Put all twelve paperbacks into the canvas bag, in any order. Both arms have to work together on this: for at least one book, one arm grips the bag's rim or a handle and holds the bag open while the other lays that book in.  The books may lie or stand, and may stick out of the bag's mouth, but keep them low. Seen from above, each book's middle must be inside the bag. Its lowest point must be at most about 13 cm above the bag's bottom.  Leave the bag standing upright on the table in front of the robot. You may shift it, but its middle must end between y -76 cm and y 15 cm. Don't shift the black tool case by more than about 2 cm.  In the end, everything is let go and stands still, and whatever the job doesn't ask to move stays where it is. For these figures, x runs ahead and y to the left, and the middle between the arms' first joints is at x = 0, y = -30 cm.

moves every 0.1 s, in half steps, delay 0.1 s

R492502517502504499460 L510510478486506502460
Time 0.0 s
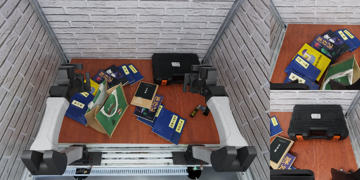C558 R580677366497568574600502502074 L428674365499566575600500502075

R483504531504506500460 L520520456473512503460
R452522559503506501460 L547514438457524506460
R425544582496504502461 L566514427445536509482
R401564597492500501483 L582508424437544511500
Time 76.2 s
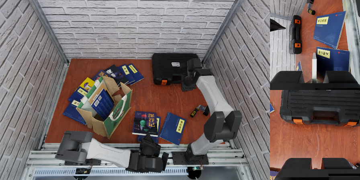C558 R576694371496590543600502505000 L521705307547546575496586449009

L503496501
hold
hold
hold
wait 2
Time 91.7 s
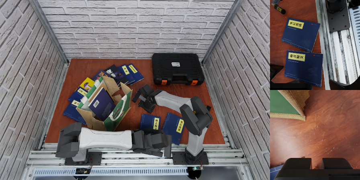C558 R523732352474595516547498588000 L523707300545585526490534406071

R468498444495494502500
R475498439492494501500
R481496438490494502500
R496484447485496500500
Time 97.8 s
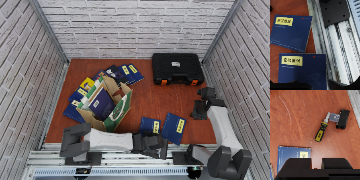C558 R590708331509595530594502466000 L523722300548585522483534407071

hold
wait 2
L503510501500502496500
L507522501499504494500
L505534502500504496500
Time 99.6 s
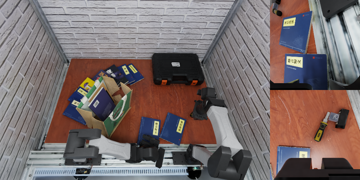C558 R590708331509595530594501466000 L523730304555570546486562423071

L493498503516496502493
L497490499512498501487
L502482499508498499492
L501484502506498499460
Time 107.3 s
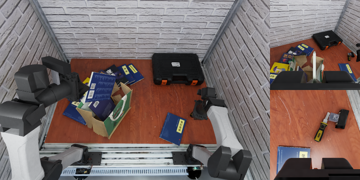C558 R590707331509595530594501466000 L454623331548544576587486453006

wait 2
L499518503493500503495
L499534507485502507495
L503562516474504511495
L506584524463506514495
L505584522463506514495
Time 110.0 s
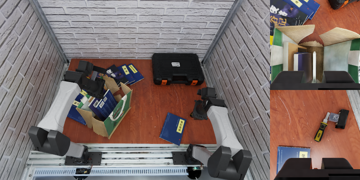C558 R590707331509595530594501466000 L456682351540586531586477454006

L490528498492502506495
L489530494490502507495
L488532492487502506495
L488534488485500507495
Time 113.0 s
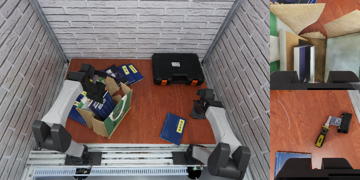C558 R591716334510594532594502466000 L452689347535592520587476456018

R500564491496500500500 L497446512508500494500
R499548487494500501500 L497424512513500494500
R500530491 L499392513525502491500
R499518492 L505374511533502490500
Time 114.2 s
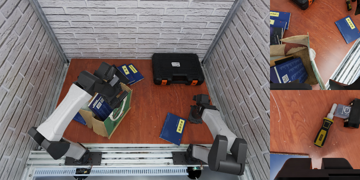C558 R590725331509595529594501466000 L485668334543587526551500414071

L672504483544558496500
L670514473544558496500
L661524454541558493500
L657532443538560492500
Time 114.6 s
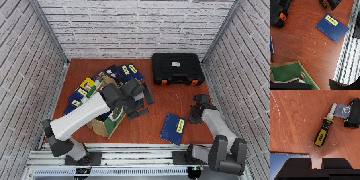C558 R590725331509595529594501466000 L508676323545587521517515403071

L652540434536560493500
L653544430534560493500
L647542428532558492500
L642540430526554490500
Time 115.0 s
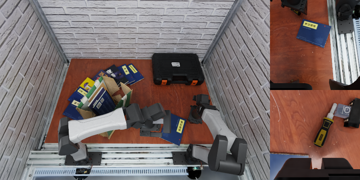C558 R590725331509595529594501466000 L523687309544588516486525404071

L614524447519540489500
L593508463513528485500
L572478485508516479500
L559460500506506473500
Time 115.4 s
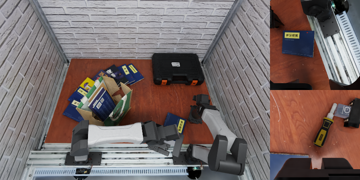C558 R590725331509595529594501466000 L532697299540591513465528410071

L555454506505502472500
L550458504504502474500
L549458502502502475500
L549458502502502475500
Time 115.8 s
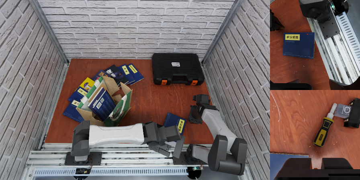C558 R590725331509595529594501466000 L534695300543589514466530411071

L545464502501502478500
L531476501501502482500
L517488499500502489500
L507494497
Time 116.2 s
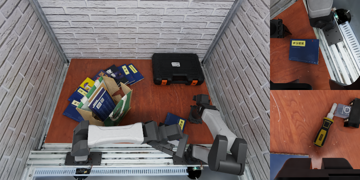C558 R590725331509595529594501466000 L539692301551585515468534411071

hold
L497500497
L493500499
L493502499
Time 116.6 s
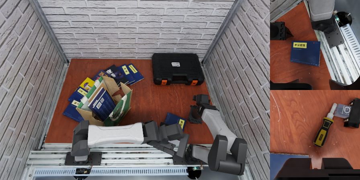C558 R590725331509595529594501466000 L540692301551585514468534412071

L493502499
L493500499
L495500498
L496498500
hold
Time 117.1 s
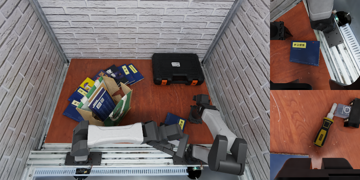C558 R590725331509595529594501466000 L539692300551585514468534412071

hold
hold
hold
R502506504504500498500
R501512508506500499500
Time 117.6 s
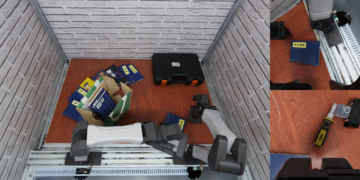C558 R590726331509595529594501466000 L539692300551585514468534412071

R502520510506500499500
R502524514506500499500
R502522514506500499500
R501524513
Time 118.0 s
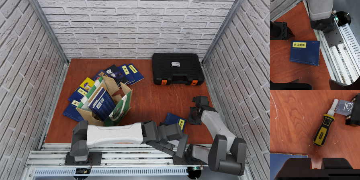C558 R590729330509595530594501466000 L539692300551585514468534412071

R498520510502500499500
R494518511
R489512514500498500500
R481508515
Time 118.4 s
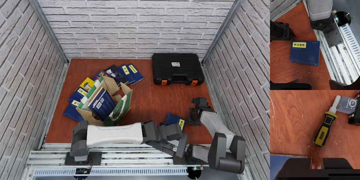C558 R589731330509595529594501467000 L539692300551585514468534412071

R472506510500496500500
R468502508502496499500
R461502502501494497500
R459502496501494497500
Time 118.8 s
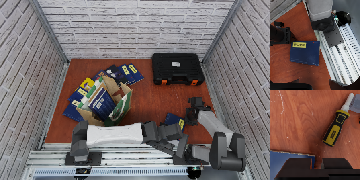C558 R584732331508595529596500472000 L539692300551585514468534412071

R448502492502492499500
R438502488501492502500
R434500485501490502500
R434500485501488502500
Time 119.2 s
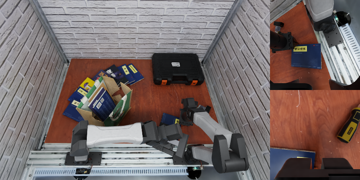C558 R575732329506595530598500481000 L539692300551585514468534412071

R443500484499490503500
R448502486499492503500
R461500482496494502500
R468500482493494503500
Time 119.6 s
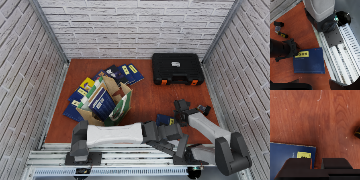C558 R568732327505595531599499489000 L539692300551585514468534412071

R490484478490496502500
R506468480489498500500
R511438491494500501500
R510412507
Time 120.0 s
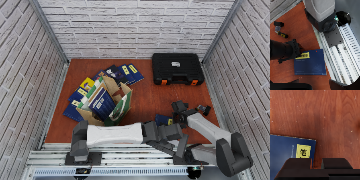C558 R568727323504596526599499490000 L539692300551585514468534412071

R503414523508500503500
R499428527511498504500
R500460515
R501480506
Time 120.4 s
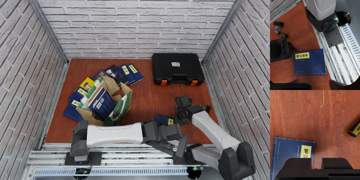C558 R567718327502595531599501490000 L539692300551585514468534412071

R501488506
R499488507
R498488510
R499488512
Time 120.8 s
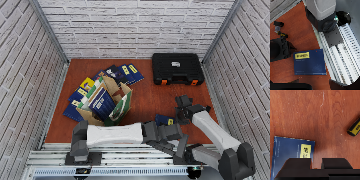C558 R568718326502595530600501490000 L539692300551585514468534412071

R499488512
R498492510
R498496505
hold
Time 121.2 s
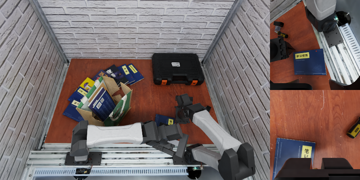C558 R567717328501595531600502491000 L539692300551585514468534412071

hold
hold
R488502523503496501500 L484494507497488499460
R475504548505492502500 L467488515495478498460
R452508589508482503500 L430470535491460495473
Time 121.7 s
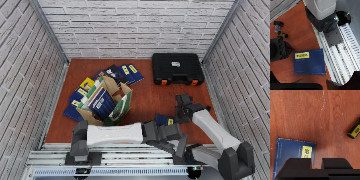C558 R567717329502595530600501491000 L537693301550585514470532410036

R432512622511476504500 L402446550489448490494
R427522627512474503500 L378428565487436486511
R431532616512476503500 L367420570488430483500
R457534570507486501500 L364426569486430484500
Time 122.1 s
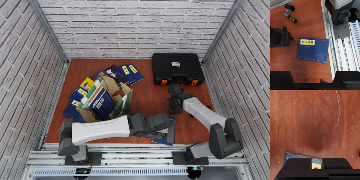C558 R557722347498595530600501503000 L518681313550583525504527404030

R478534534503492501500 L363436566484430488500
R490520511 L364444563483432490500
R492510506 L364446558482432488500
R493508503 L369440554481434487500
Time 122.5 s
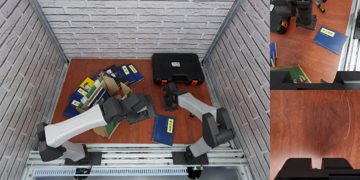C558 R556724350497595530600501505000 L498673325544582536537520409030

R494508501 L372430553482436484500
R496508500 L379420554483438481500
R496508500 L381422553484440479500
R495508498 L389428551485442481500
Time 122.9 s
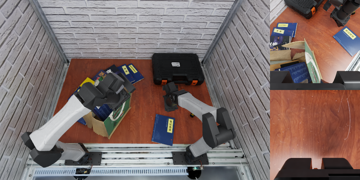C558 R556724351497595531600501505000 L475661337536581547570510429030

R498508495 L397436550486446482500
R499508494 L431452546490460487500
R503508492 L453468543495472489500
R502504495 L483486521495486494500
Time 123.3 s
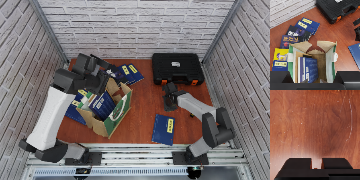C558 R555725350497595531600502506000 L459651347527579555588503452030

L501494506496496495500
L507496501
L508496503
L509496505
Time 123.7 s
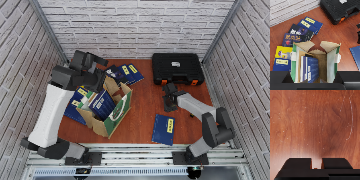C558 R555725350497595531600501506000 L458651347527580553588501453030

L508494508
L507496506
L504498505
hold
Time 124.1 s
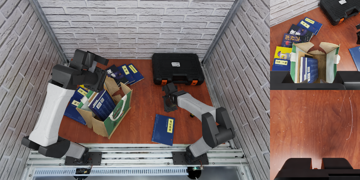C558 R555725350497595531600501506000 L459651348528580553588500453030

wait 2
R498504505
R496510511503500501500
R497520512
R497526512
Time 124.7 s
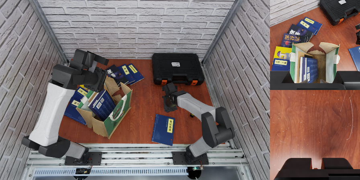C558 R555726351497595531600502506000 L459651348528580553588500453030

R499528507
R500526504
R498520501
R497516499500500500500
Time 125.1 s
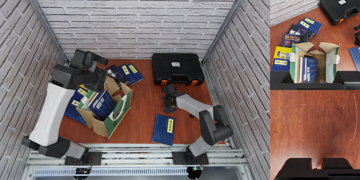C558 R555730350497595531600501506000 L459651348528580553588500453030

R494510492
R493508485
R489506476500498500500
R486500473
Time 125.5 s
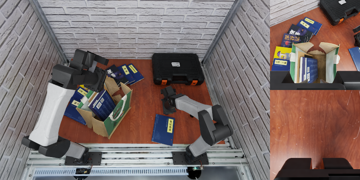C558 R554732348497595531600500508000 L459651348528580553588500453030

R483498466501498502500
R479498457
R484498455494498501500
R489496457491498500500
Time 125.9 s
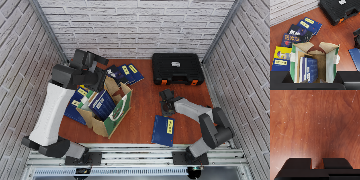C558 R551732344496595532599500511000 L459651348528580553588500453030

R504482465488500499500
R517468469486500498500
R519440478488502497500
R515412493493502499500
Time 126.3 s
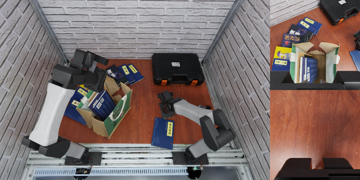C558 R552729340498597526599499512000 L459651348528580553588500453030

R504406518503502503500
R498416529511502506500
R502448519509502505500
R506472508
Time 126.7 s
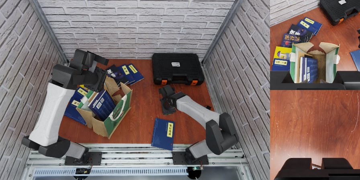C558 R551719343495595530599501512000 L459651348528580553588500453030

R508480503
R507480506
R503480507
R504480509
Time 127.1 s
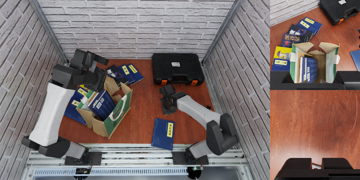C558 R551719342496596528599501512000 L459651348528580553588500453030

R502480510
R500484509
R498492505
hold
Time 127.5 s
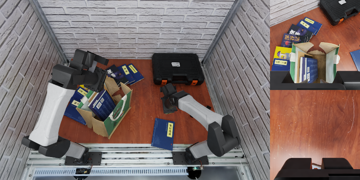C558 R551717344495595531599502511000 L459651348528580553588500453030

hold
hold
R514492498499496498500 L515502504507504501540
R529484496498494496500 L530504509516506502540
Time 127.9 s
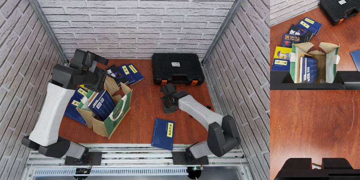C558 R552717343495595530599502512000 L459650349528579554588500453043

R560456506505496498500 L566530490518520507528
R582430516513498499500 L592552466517532510506
R599408526521500502500 L613566443518540512500
R605400530523498503500 L622570439519544509500
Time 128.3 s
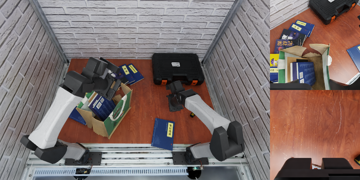C558 R564707346496593536600501509000 L474659343535579551577507437071

R605400530522496501500 L624572440519544509500
R605404530521496502500 L627574441519544509500
R598412529520498500500 L627576441519546509500
R595416526520500500500 L629582440518548512500
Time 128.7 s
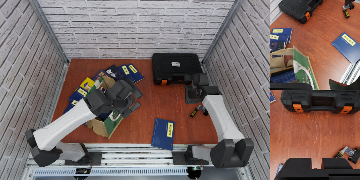C558 R583690353497586551600501503000 L495672329545578544554515417071

R570438519515500500500 L630590442517550514500
R551456517511502500500 L629596440518552516500
R521484508 L624596438518554516500
R503502503 L623596437518554516500
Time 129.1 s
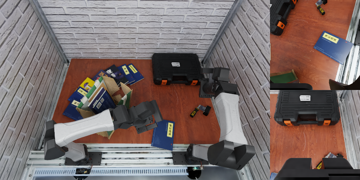C558 R594679357501580560600500499000 L517687316550580533525523406071

R496512502495496502500 L622594435518554516500
R498514501495498502500 L622594435518556516500
R499512503 L619584443517550510500
R501510502 L616574451515544504500
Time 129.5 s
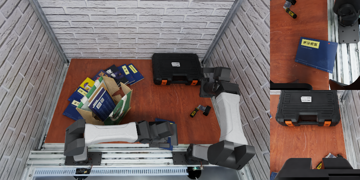C558 R594680357499581558600501501000 L537707303548584523491531405071

R501508502 L584570467511530500500
L554574478506520499500
L517564488503510503500
L494558492501506506500
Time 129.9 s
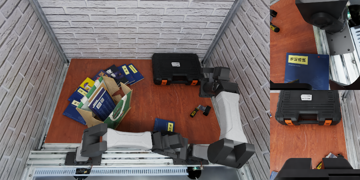C558 R594681357499582558600501501000 L546716299551583521483534408071

L484544494501504508500
L485534496501502506500
L488524497501502506500
L488522497501502506500
